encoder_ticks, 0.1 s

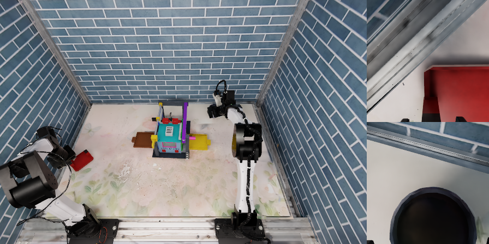R joints 0 137 111 -21 -14 -15, 622 -273 69, 66 23 -71, 33 -95 0, 95. L joints 33 98 63 -41 -4 -14, 287 509 58, 17 19 -97, 74 -67 0, 40. Camera -120 -86 875, 63 1 -78, 0 -100 -2
2049,3607,3311,1810,1890,1882,95,2426,3161,2769,1579,2004,1888,40

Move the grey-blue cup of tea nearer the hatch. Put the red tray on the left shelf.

2055,3644,3350,1814,1902,1893,96,2429,3163,2751,1601,2008,1894,42
